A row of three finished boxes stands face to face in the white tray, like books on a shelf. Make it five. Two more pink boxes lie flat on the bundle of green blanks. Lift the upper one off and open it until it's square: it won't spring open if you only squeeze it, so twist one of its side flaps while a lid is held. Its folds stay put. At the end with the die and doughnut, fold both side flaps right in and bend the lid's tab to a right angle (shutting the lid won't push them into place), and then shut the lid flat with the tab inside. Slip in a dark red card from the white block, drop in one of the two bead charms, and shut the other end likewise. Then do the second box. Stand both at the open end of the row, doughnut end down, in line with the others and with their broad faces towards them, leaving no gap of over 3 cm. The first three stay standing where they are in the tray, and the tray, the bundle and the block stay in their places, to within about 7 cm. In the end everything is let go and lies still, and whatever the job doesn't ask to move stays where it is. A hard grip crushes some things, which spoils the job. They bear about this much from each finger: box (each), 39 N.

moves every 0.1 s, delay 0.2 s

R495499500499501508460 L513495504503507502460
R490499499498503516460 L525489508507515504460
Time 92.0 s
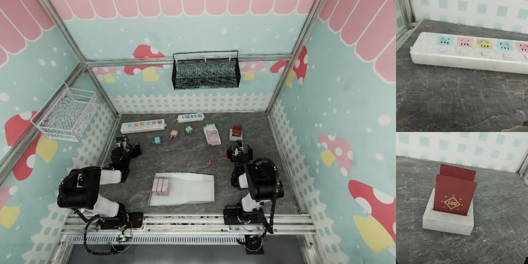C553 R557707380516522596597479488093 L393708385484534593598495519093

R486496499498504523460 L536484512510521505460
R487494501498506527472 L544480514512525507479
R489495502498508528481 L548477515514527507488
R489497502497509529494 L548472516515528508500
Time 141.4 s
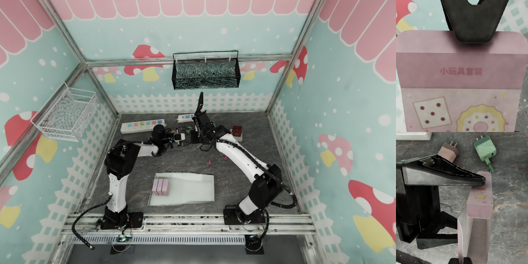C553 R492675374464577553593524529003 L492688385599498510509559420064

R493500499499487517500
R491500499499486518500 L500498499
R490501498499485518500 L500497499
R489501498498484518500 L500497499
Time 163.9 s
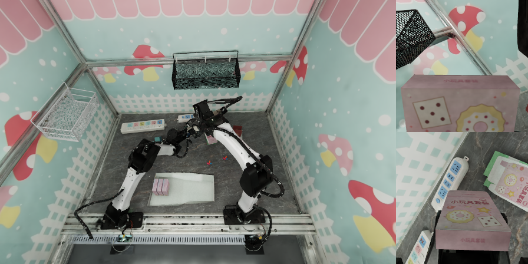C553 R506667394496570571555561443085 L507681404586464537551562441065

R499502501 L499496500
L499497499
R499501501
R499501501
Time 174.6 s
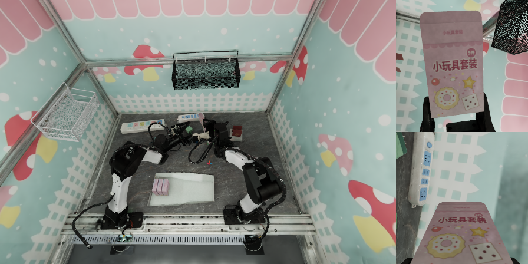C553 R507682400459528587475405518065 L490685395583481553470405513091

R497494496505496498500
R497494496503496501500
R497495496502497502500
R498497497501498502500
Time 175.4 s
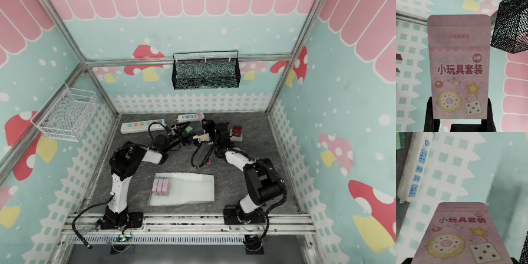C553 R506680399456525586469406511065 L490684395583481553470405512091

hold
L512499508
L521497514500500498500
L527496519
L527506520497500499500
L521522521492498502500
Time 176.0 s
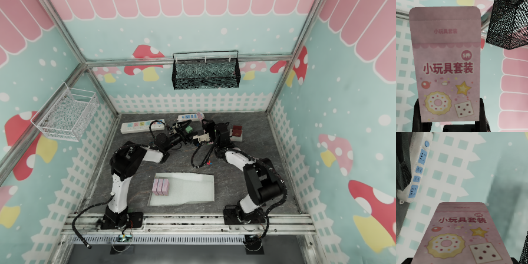C553 R506680399456525586469406511065 L493679395583476550468406508091

L516529522491497503500
L513527520491497503500
L511524518492497503500
L510523516492498502500
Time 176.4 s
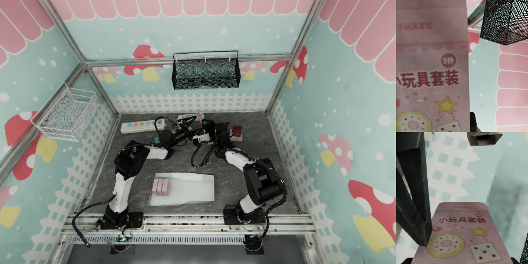C553 R506680399456525586469406511065 L500676398584474548467406506091

L511523516493498502500
R498501499 L511522516493497502500
R497501499 L511522516493497502500
R495501498 L509522516493497502500
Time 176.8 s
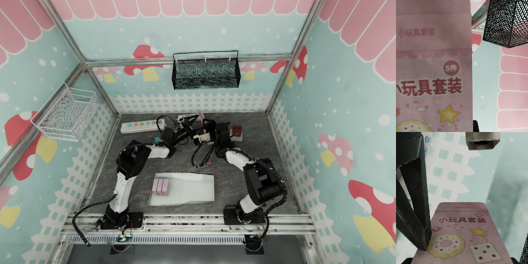C553 R508680400458525587469406512065 L502676400584474548467406507091

R494501497 L507522515494497502500
R492501496500496500500 L505522513494497502500
R491501496500496500500 L504522513494497502500
R491501496500496500500 L504522513494497502500
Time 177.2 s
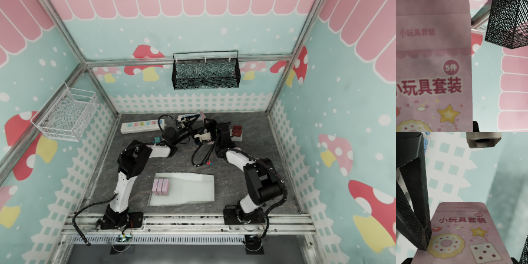C553 R509680401460525588469406513065 L504676401584475548467406508091

R491501496500496500500 L504522513494497502500
R490501496499495501500 L503521511494497502500
R490501495499495501500 L502520510494497502500
R490501495499495501500 L502520510494497502500
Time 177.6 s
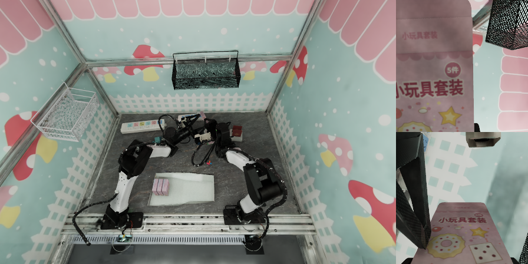C553 R510680401461525589469406512065 L504676401584475548467406508091

R490501495499495501500 L502519509494497502500
R489500495499495502500 L501519509495497502500
R489500495499495502500 L501518509495497502500
R489500495499495502500 L501518508495497502500
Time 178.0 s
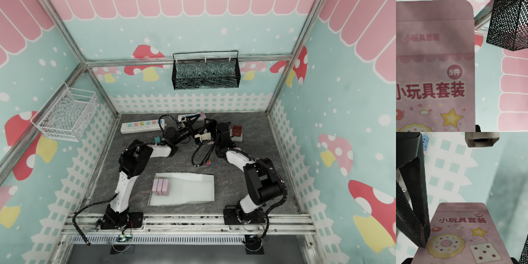C553 R510681401461525589468406513065 L504677402584475548467406509091

R489500495499495502500 L501517508495497502500
R489500495499495502500 L501517508495497502500
R489500495499495502500 L501517508495497502500
R489500496499495502500 L505517509495498501500
R489500495499495502500 L507517511496499501500
R489500495499495502500 L509517511496500501500
R487499495499494502500 L510516510496501500500
R485499494499493502500 L511515509496501500500
R484500493499492502500 L511514509497501500500
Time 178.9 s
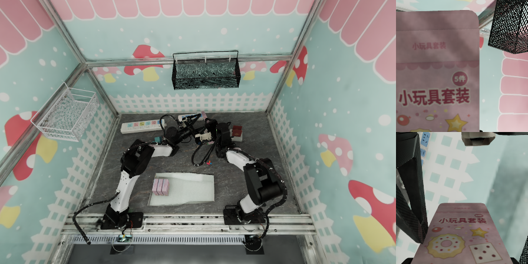C553 R511681401464525590468406513065 L506678404584474548466406509091

R481499492499491503500 L509514507497501501500
R479499491499490503500 L507513505497500501500
R478500491499490503500 L506513504496500501500
R478500491499489503500 L505513504496500501500
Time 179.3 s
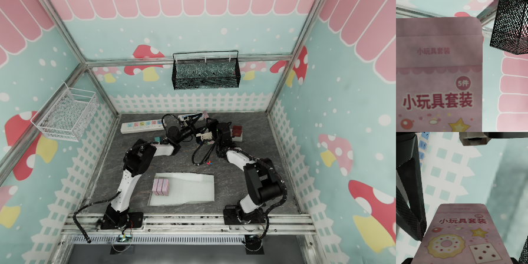C553 R513681402466525591467406514065 L507678405584473546465407510091

R478499491499489503500 L505513504496500501500
R478500491499489503500 L505512503497500502500
R477499491499489503500 L505512503497499502500
R477500491499489503500 L505513503497499502500
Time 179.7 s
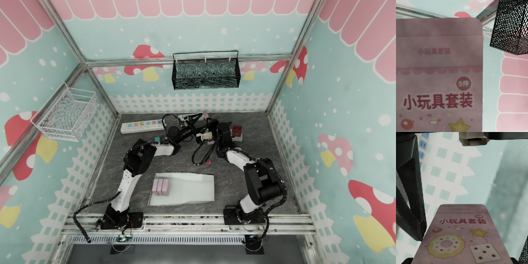C553 R513681402466525591467406514065 L507678405584473546465407510091

R477500491499489503500 L505513503497499502500
R477499491499489503500 L508512504497501502500
R478499491499489503500 L511512505497503501500
R477500491499489503500 L512512505498504501500
R476500490498489504500 L513513505498504502500
R473500489498488504500 L513512505497505502500
R471500488498487504500 L513512505497505502500
R470500488498486504500 L511512504497503502500
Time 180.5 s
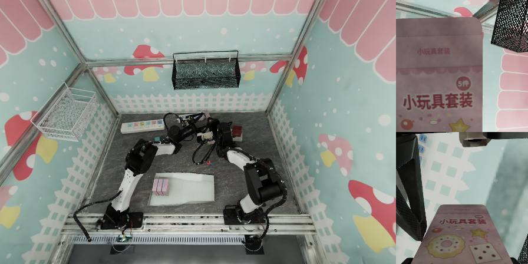C553 R515680403469525592467407514065 L509678406586472543464407510091

R468500487498485505500 L508513503496502502500
R467500487498485505500 L507513502496500502500
R467500487498485505500 L507513502496500502500
R468500487498485505500 L507513502496500502500
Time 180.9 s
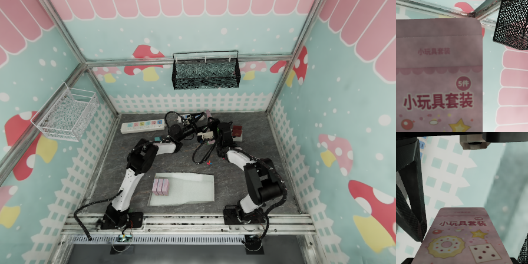C553 R516680403470525592467407514065 L511678407587471540465407510091

R467500487498485505500 L507513502496500502500
R468500487498485505500 L507513502496500502500
R468500487498485505500 L507513502496500502500
R467500487498485505500 L507513502496500502495
R468501487498485505500 L507513502496500502495
R468501487498485505500 L507513502496500502492
R468501487497485504500 L507512502496500502492
R468502487497485504500 L507512501497500502492
R469502487497485504500 L506510501497500501492
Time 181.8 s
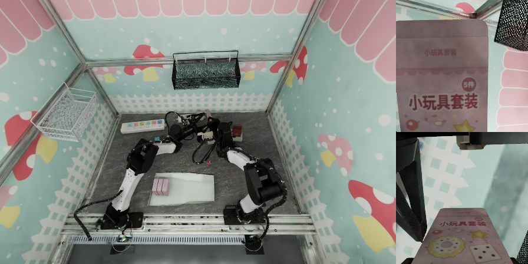C553 R515680403470524592467407514065 L511679407587472540465407511083

R469502487497485504500 L506509501497500501492
R469503487497485504500 L506508501498500501492
R470503487497486504500 L506507501498500501492
R470504487496486504500 L506507501498500501492
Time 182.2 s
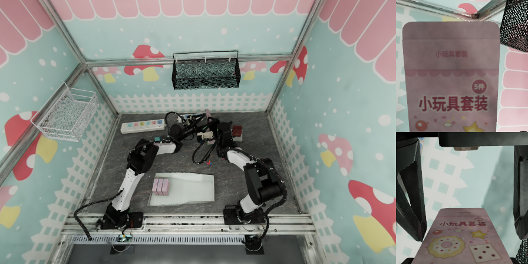C553 R515680403469523592467406513065 L511680407587473540466407512072

R471504487496486504500 L505506501498500501492
R471505487496486504500 L505505501498500500492
R471505487496486504500 L505504501499500500495
R471505487496486503500 L505504501
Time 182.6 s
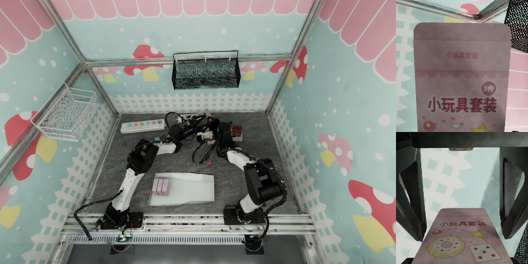C553 R515679403469523592468406512065 L511681407588474540466407513060

R472506487496486503500 L505504501
R471506487496486503500 L505504501
R472506487496486503500 L505504501
R472506487496486503500 L505503501
R471506487496486503500 L505503501
R471506487496486503500 L505503500
R472506487495486503500 L505504501
R472506487496486503500 L505504501
R472506487496486503500 L505504500
R471506487495486503500 L505503500
R472506487496486503500 L505503501
R472506487496486503500 L504503501
R471506487496486503500 L503503501500501498500
R471506487496486503500 L503503501500501498535
R472506487496486503500 L503503501500501499535
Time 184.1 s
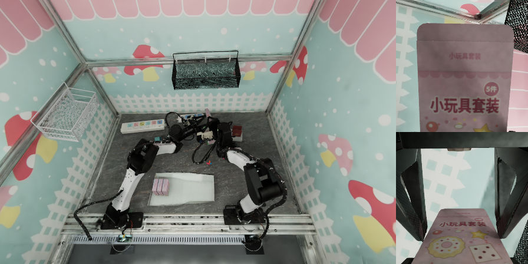C553 R515679403469522592468406512065 L511681407588474540466407513057

R471504487496486503500 L504506500499501500521
R485502493498493502500 L505511499
R511502505499504500500 L502510500
R520500511500509499500 L499505502
